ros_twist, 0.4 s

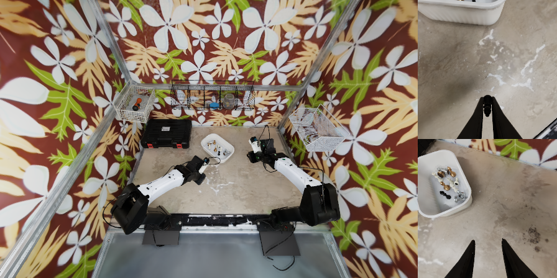R 368 -215 138, 59 21 -78, 34 -94 0, 45. L 243 108 86, 35 -30 -89, -64 -77 0, 16. Camera -116 66 895, 63 -1 -78, 0 -100 1

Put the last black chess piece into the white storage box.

right_twist: {linear: {x: 0.000, y: 0.000, z: 0.000}, angular: {x: 0.00, y: 0.00, z: 0.00}}
right_gripper: {position: 0.046}
left_twist: {linear: {x: 0.020, y: -0.011, z: 0.013}, angular: {x: 0.00, y: 0.01, z: 0.00}}
left_gripper: {position: 0.000}
